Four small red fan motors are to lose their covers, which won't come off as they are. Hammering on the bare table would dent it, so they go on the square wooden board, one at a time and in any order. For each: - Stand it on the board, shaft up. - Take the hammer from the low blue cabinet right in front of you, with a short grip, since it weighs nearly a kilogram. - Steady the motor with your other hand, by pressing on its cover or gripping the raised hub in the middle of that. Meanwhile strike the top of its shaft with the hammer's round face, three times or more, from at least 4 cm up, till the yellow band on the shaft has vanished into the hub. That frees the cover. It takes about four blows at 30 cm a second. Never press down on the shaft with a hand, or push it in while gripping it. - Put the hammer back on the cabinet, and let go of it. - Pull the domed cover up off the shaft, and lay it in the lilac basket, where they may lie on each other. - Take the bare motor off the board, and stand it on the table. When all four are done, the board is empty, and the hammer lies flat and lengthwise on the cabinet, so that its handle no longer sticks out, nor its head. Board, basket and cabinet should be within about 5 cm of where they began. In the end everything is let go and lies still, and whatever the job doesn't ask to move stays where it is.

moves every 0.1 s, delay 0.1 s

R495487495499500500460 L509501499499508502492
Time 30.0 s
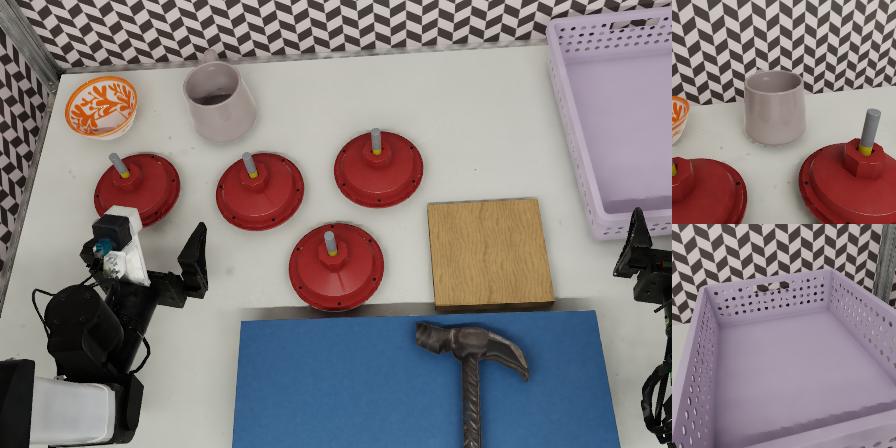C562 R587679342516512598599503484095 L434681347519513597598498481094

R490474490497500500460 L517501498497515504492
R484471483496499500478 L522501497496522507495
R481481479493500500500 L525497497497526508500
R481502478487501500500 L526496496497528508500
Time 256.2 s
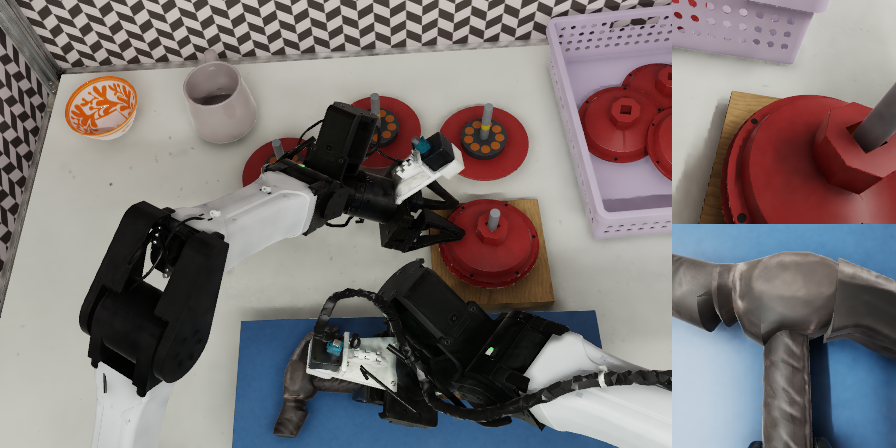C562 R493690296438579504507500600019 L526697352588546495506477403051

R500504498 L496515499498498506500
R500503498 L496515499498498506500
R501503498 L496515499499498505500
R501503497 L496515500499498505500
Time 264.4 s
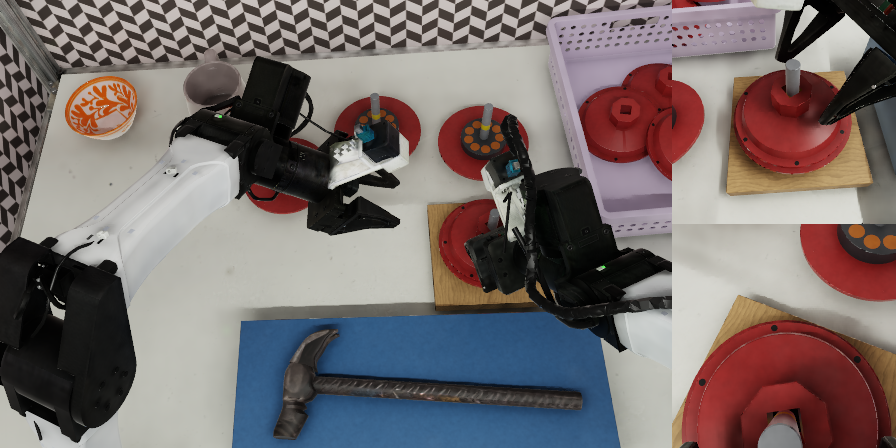C562 R536691344472574561591500542076 L506676347581558497497499400051

R493497514503499501500
R494497513503499501500
R494497513503500501500
R494495513503500501500
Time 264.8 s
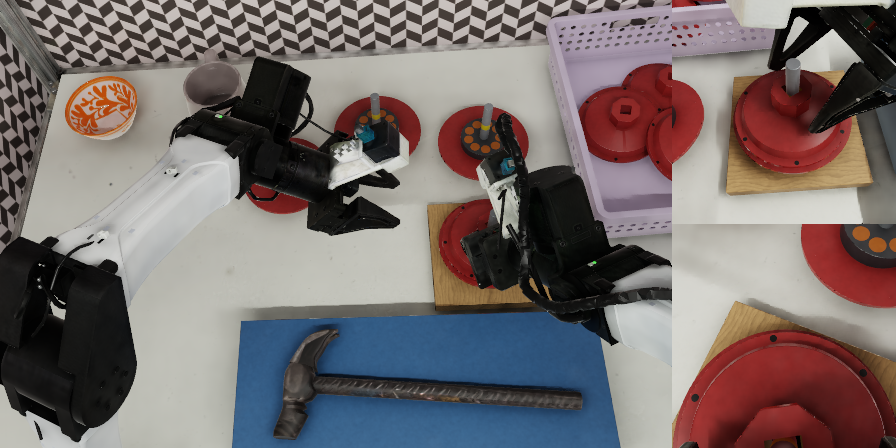C562 R535693346472574561591500542076 L506676347581559497497499400051

R495493511503500501500
R495491509503499501500
R496491508
R496491507
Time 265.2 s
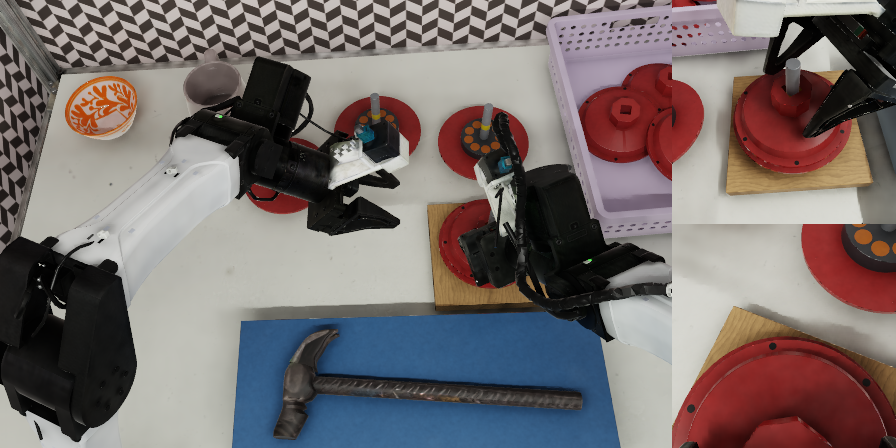C562 R535694347471573562591500542076 L506676347581559497497499400051

R496491507
R497493506
R499498503
hold
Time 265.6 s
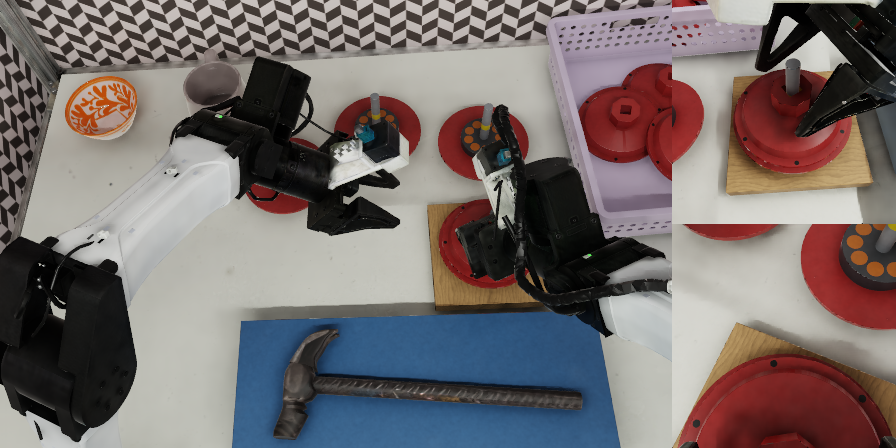C562 R534692349471572563591500542076 L506676347581559497497499400051

hold
hold
hold
hold
R500500500500500500460 L500500500500500500540
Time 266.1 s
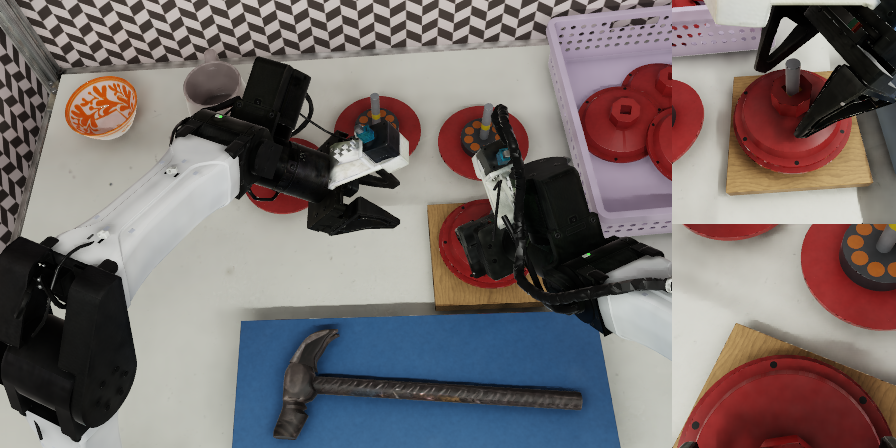C562 R534692349471572563591500542076 L506676347581559497497499400051

R500500499500500500460 L500500500500500500540
R500500500500500500460 L500500500500500500521
R500500500500500500463
R500500500500500500464
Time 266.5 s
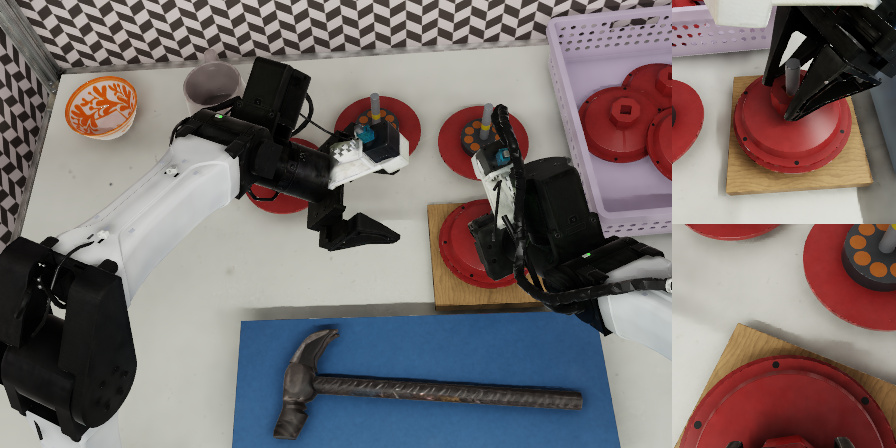C562 R534692349470572563591500542037 L506676347581559497497499400091

R500500500500500500464
R500485501
R499470502502500500490
R499461502
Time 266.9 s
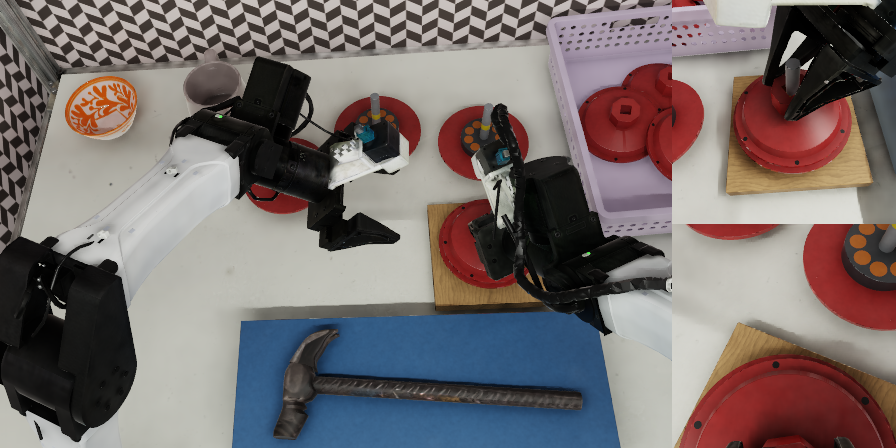C562 R534691349471573562591500542037 L506676347581559497497499400091

R499449502503500501490
R499439502505500502490
R500437501505500502490
R502434502506501502490
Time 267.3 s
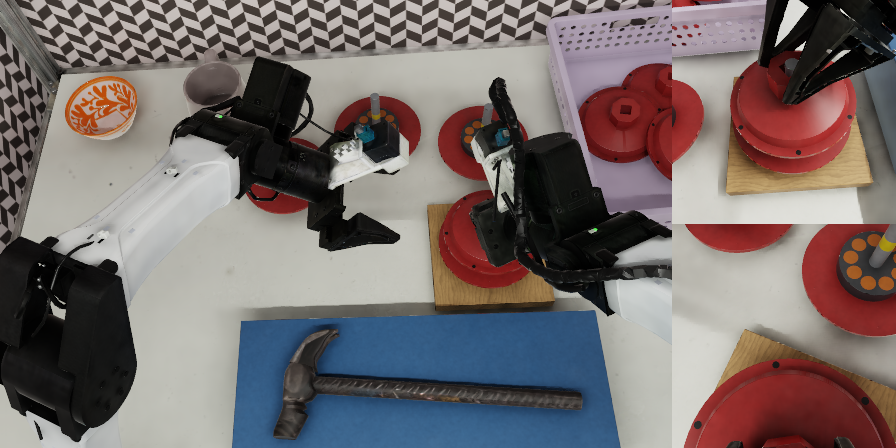C562 R534683349471575560590500543037 L506676347581559497497499400091

R505434503506502502490
R506444502506502502490
R516456504505504502490
R526471503503505501490
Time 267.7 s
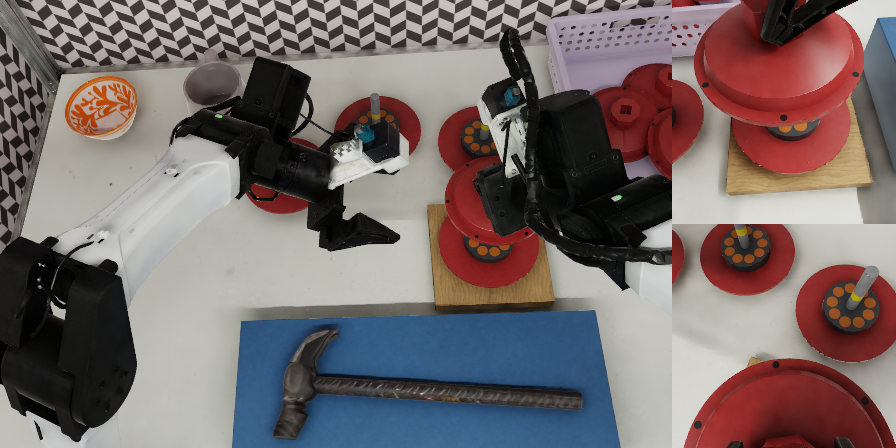C562 R534668352471572563591500541037 L506676347581559497497499400091

R532481505501506500490
R533483507502505500490
R530483509503505501490
R528485509504504502490
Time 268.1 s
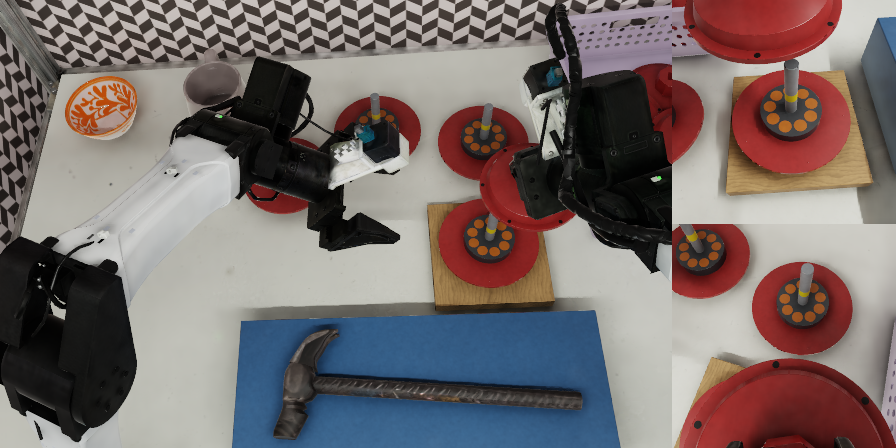C562 R545667355478573564594499533037 L506676347581559497497499400091

R527487510504505502490
R526489511504505502490
R526491512504505502490
R526493513504505502490
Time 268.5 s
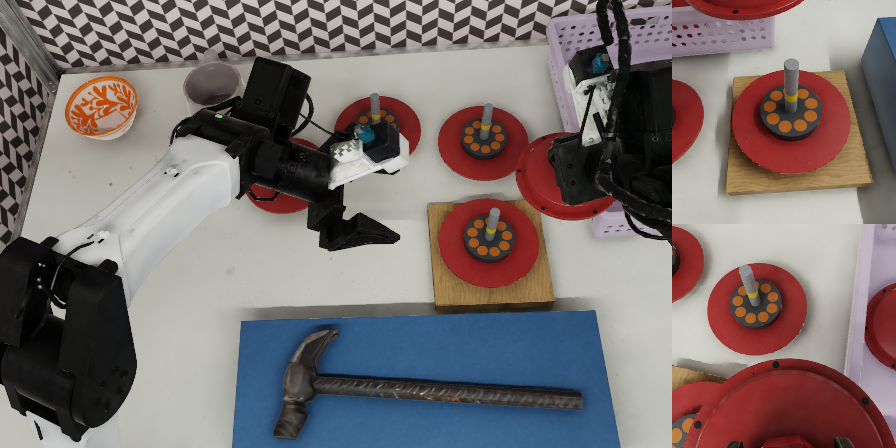C562 R556667358483573566597499526037 L506676347581559497497499400091

R526494515504505502490
R526495516504505501490
R526494517504506501490
R526492518505506501490
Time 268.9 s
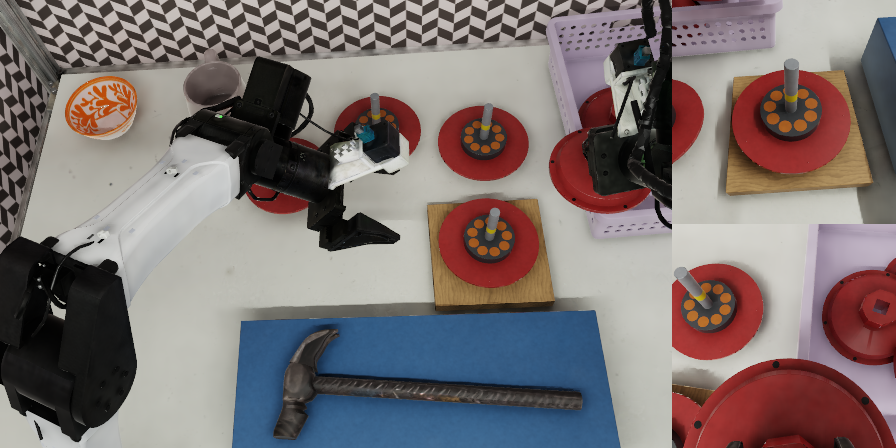C562 R567669361489574566598499517037 L506676347581559497497499400091

R526491519506506501490
R527491519506506501490
R527494519505505501490
R527495519505505501490
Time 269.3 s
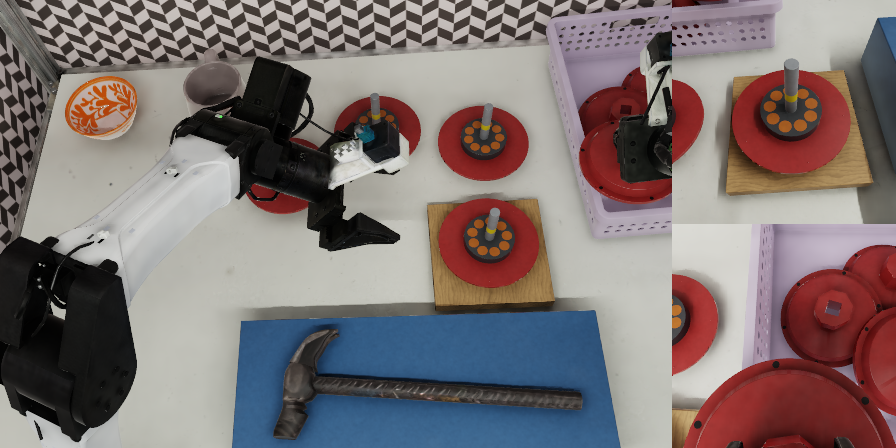C562 R577671365495574567600499509037 L506676347581559497497499400091

R525499518505504501490 L508507500
R523503517505504501490 L517513499
R518509515506504501490 L523519499
R513513514506503501490 L526522498
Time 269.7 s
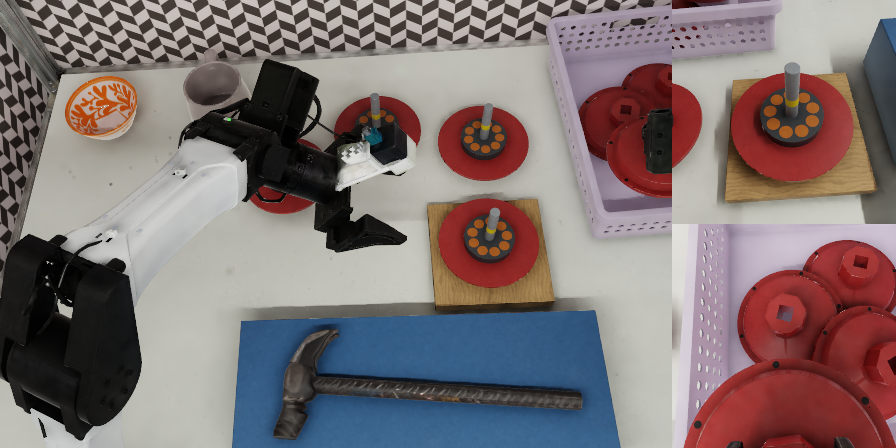C562 R587675368500574567600499502037 L509678347581558497497499400091

R506520510505502501490 L525521501
R502527507504501501490 L524519503
R499527505503500501490 L524518504
R499522505504500501490 L524518504
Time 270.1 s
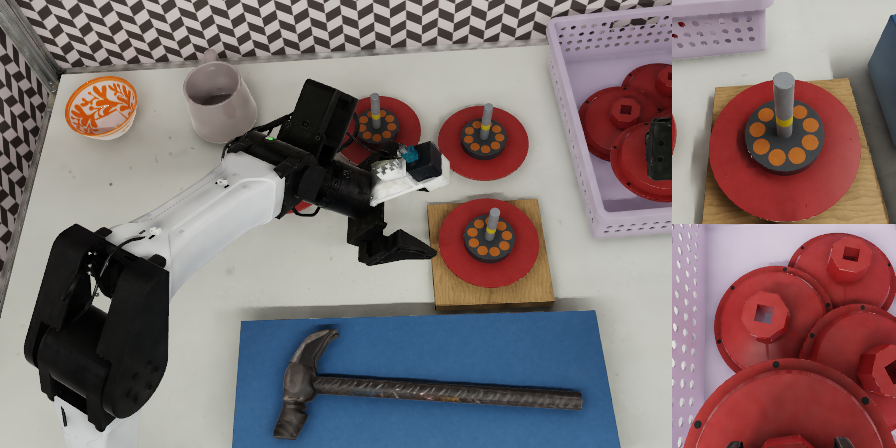C562 R589683370501573568600499500037 L518685346581559495496498400091

R499514506505500501490 L525519503
R499508506505500501490 L525518504
R499503505505500501490 L518510505
R499502504504500501490 L517506506
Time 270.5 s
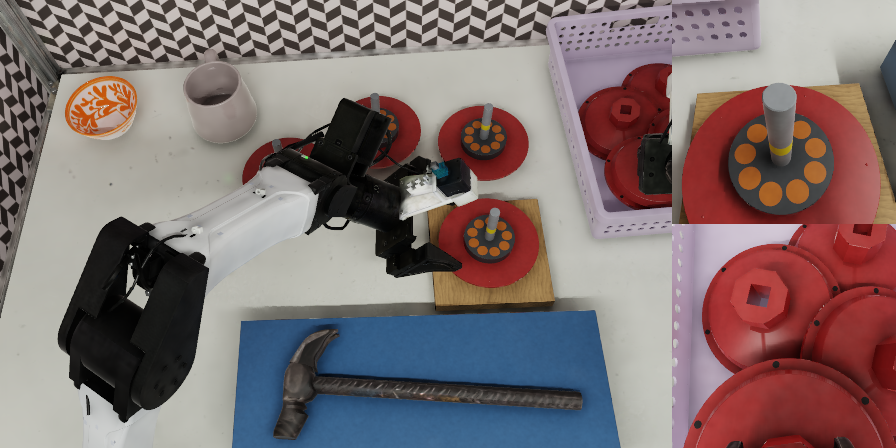C562 R589690371501573568600499500037 L525693345580560494496497400091

R499502503503500501490 L517502508503499498500
R498503502 L517501508503499498500
R498503501 L514500507503499498500
R498503500 L512499506503499498500
